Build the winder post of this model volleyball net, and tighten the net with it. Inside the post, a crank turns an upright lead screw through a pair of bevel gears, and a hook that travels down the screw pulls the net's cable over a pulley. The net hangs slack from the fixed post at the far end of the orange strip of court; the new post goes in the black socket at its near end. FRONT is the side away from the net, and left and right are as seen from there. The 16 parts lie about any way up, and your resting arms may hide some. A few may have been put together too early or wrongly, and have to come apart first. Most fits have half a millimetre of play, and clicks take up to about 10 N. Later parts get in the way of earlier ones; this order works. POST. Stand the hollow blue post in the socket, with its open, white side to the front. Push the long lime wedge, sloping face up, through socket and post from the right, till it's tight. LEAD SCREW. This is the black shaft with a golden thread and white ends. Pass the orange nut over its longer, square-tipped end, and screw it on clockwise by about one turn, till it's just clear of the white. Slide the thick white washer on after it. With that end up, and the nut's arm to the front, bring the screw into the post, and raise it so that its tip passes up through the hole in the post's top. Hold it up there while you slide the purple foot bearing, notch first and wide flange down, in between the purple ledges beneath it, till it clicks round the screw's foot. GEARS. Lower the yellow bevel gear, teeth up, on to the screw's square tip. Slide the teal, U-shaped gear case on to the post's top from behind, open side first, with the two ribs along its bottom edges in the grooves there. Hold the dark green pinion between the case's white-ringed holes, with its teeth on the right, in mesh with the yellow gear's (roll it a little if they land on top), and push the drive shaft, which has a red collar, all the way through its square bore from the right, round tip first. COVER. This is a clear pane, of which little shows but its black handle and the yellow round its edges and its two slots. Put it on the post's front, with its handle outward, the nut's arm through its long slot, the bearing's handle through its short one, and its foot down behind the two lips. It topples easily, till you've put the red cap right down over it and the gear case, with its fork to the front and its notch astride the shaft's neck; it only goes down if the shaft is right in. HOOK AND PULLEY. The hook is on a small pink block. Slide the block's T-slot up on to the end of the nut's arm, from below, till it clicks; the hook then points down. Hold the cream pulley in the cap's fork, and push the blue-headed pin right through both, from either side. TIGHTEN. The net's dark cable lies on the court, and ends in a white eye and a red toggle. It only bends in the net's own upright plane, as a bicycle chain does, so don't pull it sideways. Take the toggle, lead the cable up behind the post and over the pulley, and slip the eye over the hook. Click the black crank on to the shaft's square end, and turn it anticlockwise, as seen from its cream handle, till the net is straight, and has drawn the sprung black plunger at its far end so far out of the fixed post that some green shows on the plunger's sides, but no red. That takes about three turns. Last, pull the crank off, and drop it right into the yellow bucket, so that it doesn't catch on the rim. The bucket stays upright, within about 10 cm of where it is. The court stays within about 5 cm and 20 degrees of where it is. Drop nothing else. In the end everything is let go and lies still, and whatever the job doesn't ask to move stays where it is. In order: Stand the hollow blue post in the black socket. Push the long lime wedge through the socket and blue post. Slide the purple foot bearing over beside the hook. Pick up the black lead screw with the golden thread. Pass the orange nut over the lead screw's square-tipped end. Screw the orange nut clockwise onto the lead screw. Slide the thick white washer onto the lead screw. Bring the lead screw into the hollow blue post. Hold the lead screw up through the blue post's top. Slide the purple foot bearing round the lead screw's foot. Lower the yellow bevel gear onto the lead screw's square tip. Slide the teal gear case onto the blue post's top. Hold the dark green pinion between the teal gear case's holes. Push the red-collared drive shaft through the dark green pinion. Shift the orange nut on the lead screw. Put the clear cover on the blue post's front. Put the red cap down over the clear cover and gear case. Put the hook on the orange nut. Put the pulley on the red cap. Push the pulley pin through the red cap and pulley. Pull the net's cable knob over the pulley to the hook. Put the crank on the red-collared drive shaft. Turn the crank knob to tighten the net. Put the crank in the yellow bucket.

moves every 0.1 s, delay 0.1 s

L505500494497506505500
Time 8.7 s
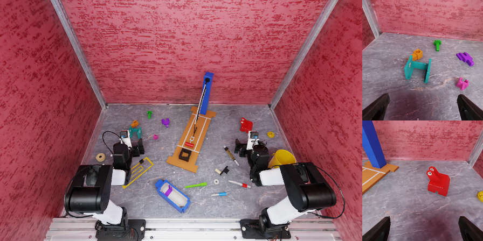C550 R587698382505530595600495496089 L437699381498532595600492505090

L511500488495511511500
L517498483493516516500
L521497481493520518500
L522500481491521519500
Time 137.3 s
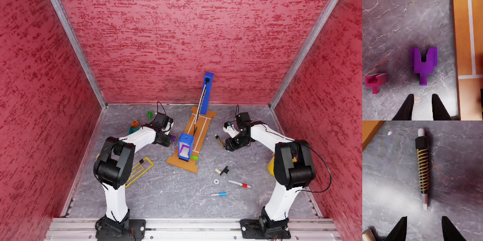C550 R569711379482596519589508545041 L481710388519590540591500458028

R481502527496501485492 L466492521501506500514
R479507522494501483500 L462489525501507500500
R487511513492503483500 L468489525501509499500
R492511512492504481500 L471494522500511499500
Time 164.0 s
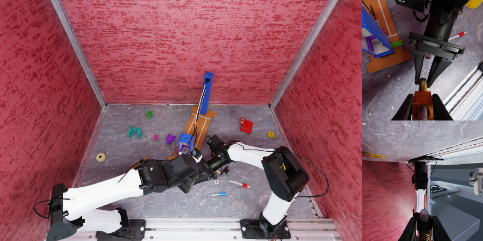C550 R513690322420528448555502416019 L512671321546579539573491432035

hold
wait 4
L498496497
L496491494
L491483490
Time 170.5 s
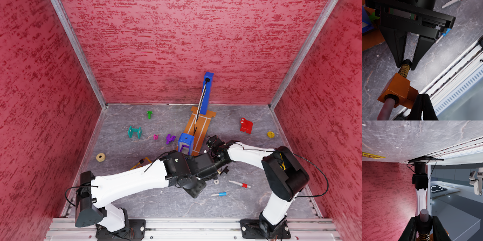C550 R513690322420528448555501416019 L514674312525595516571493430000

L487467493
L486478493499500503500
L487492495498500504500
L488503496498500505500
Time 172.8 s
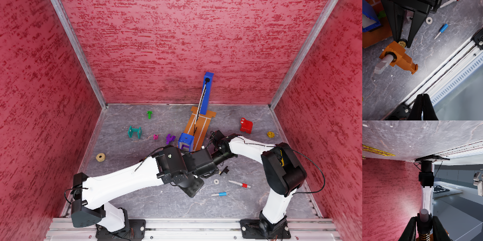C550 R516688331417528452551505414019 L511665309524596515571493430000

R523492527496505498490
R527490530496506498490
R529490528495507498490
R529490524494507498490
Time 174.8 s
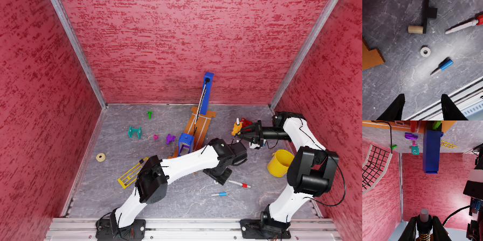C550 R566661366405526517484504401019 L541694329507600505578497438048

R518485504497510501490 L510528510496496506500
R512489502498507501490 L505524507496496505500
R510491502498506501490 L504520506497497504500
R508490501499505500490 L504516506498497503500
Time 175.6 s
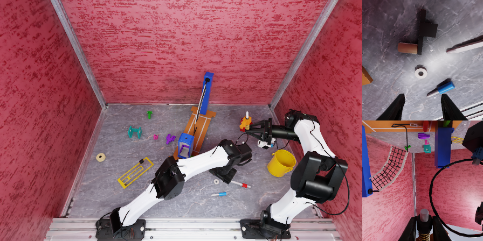C550 R574657369408526528471500404019 L548706333502600501580499440048

R501492498 L499516503499498502500
R501493498 L499519503
R501493498 L498518503
R501496499 L499514503
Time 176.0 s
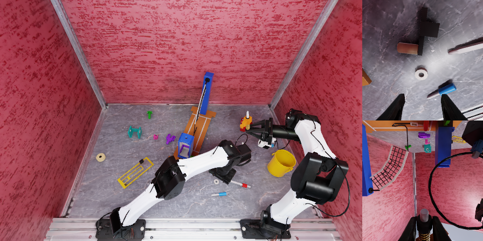C550 R574655369408526529470501405019 L547708333501600501580499440048

L499511503
L499510503
L498510502
L498510502
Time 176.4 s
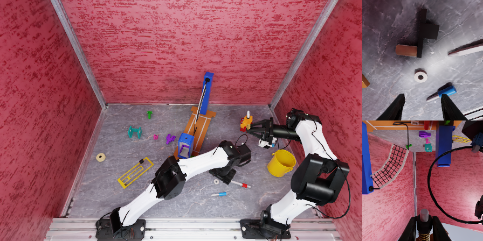C550 R574655368408526530470501405019 L548708333502600501580499440048

L498509502
L498506502
L499503501
hold
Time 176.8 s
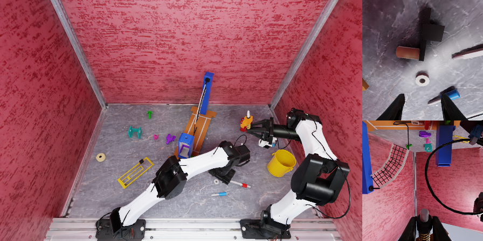C550 R574655368408526530470502405019 L547711334501600500581500441048

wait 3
L500504499500506500500
L499509499500513500500
L499514498500517500500
L500514499501519499500
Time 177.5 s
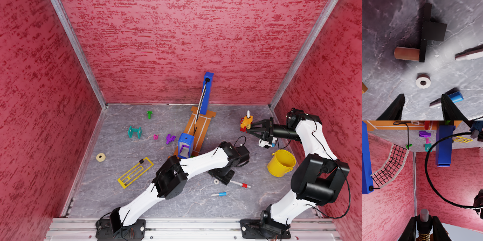C550 R574655368408526530470501405019 L546714333498600499577501437048

L503509501501517497500
L505504502502513497500
L507500502502509496500
L506500502502506496500
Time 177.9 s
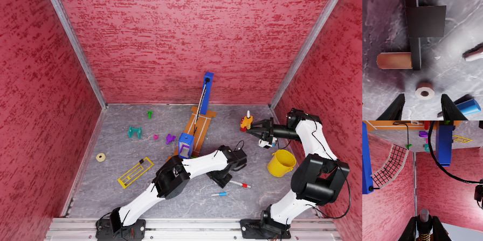C550 R574655368408526530470501405019 L545719333498600499570501429048

L504500501501505497500
L504500501501504498500
L505499502502503497500
L504499501501503498500
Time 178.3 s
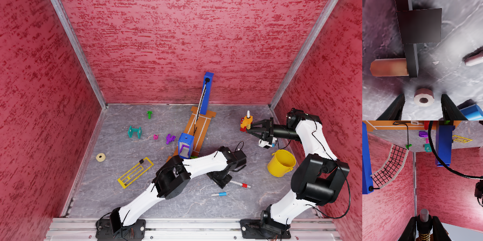C550 R574655368408526530470501405019 L546721333499600499569500427048

L503499501501503498500
L502497500501503498500
L502497500501503498500
L501497500501503499500
L501497500
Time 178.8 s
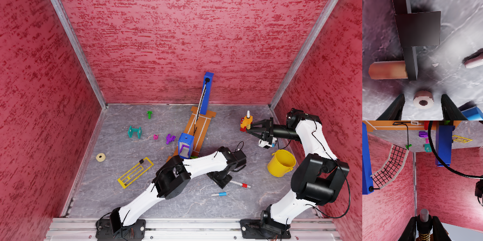C550 R574655368408526530470501405019 L546721333499600499568500427048

L501497500
L501497499
L501497499
L501497499
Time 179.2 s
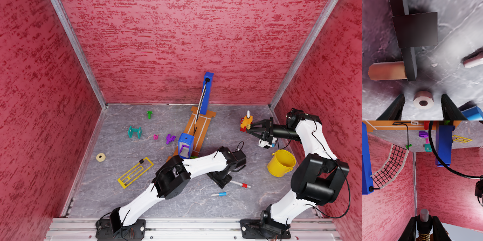C550 R574655368408526530469501405019 L546721333499600500567500426048

L500497500
L500497500
L500497500
L501497499500500499460
L501497500500500499460
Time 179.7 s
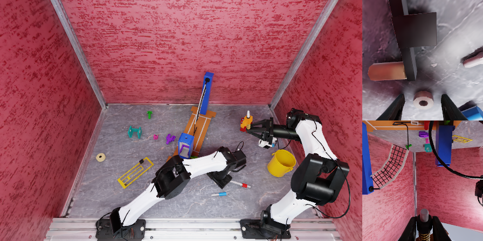C550 R574655368408526530469501405019 L547721333500600499567499425030

L500498501500499500470
L500498501500499500476
L501497501500500500476
L501497500500500500476
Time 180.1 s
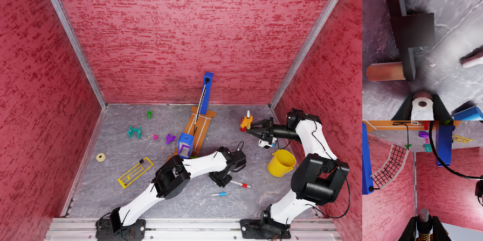C550 R574655368408526530470501405019 L546721333500600499567499425024

L501497500
L501497501
L501498501
hold
hold
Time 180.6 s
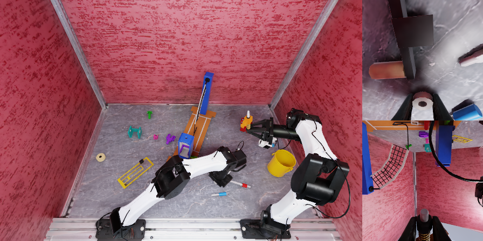C550 R574655368408526530469501405019 L547721333500600499567499425024

hold
L500493500
L500485500
L500473492
L498466484501500499490
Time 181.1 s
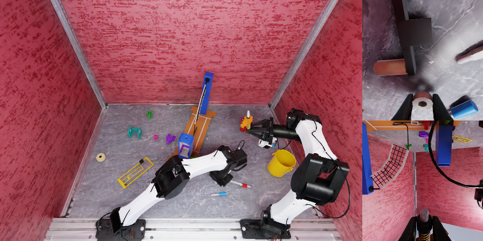C550 R574655368408526530469501405019 L547718333501600500567499425024

L495467482
L492464474501499499490
L488465469501497498490
L485470468501496498490
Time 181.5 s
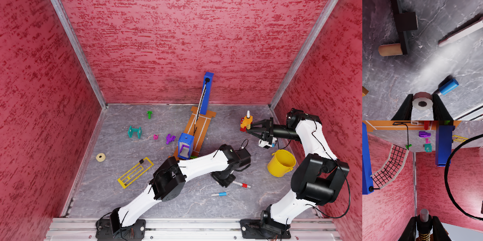C550 R574655368408526530470501405019 L546708327503600500565499424024

R490506493500496500490 L480469474502495498490
R481511485501491500490 L478467483503495496490
R475516480500489500490 L476468490503495495490
R469522474499486500490 L475467495504494495490
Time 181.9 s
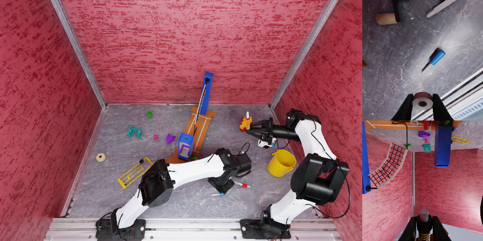C550 R571656366407526526474504403019 L540697318505600501567498425024

R466524471499485500490 L475468499504494495490
R466525469499484500490 L473469501504494495490
R475519476499488500490 L479480503503495497490
R476519476499488499490 L478479504504495497490
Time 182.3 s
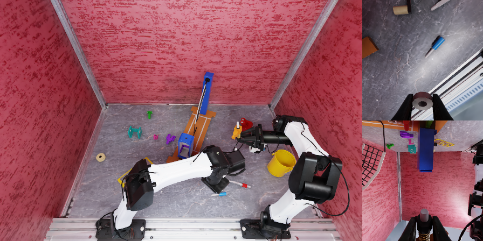C550 R561662359404525511490504401019 L533686317511599504569495427024

R474521474500487499490 L476479504504495498490
R468525469499485499490 L470475502504495498490
R475521475499488499490 L476479503503495498490
R477520476500488498490 L475478503503495498490
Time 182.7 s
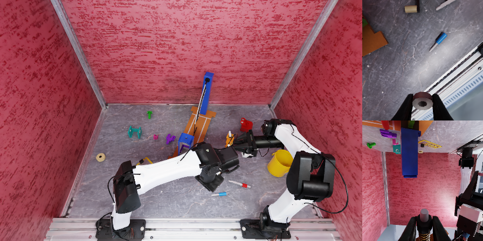C550 R553667353403525499501503400019 L528679316514599507570495429024

R476521476502487498490 L474479503503495498490
R471526472502485498490 L469477503503495498490
R477522477501488498490 L475481503503495498490
R478523478502488498490 L475479502503495498490
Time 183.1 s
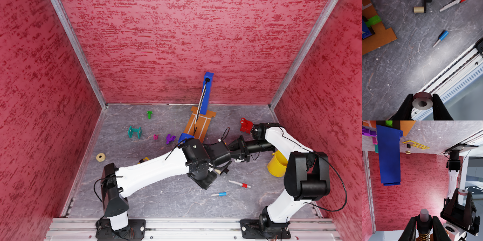C550 R545671345404525487515504401019 L521671316518598509571493430024

R477524477502487498490 L474480502503495499490
R472528473502485498490 L470476502503495498490
R477523477501488498490 L476480503503495498490
R478523478501489498490 L478483504503496497490
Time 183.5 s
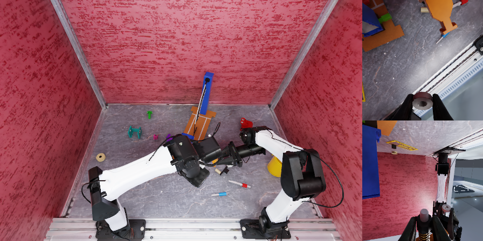C550 R537676338407525474528506404019 L514664316521597512573493432024

R477523478501488497490 L481488505503496497490
R472527474500486497490 L480490507503496497490
R478523479499489497490 L484494505503497498490
R478521481499491497490 L491503504
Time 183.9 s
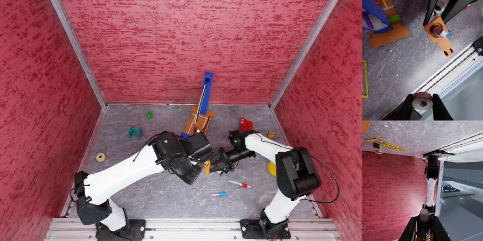C550 R527682330412525460543508410019 L508657317525596515575490435024

R478518484498493497490 L498511505
R477518484498493496490 L501516506
R477517484497493496490 L504513507
R482515488497495497490 L505510508
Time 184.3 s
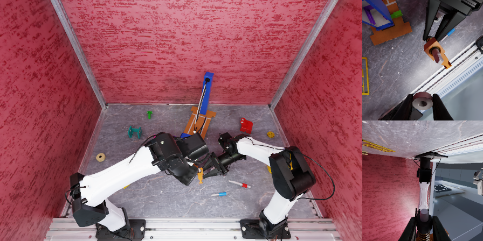C550 R521685326416526453551507414019 L506660316523596514576492435024

R490513493498497497490 L505506508503499498490
R491511494498498497490 L504504507503499498490
R492510493498499497490 L503503507503499498490
R491509492498498497490 L502502507503499498490
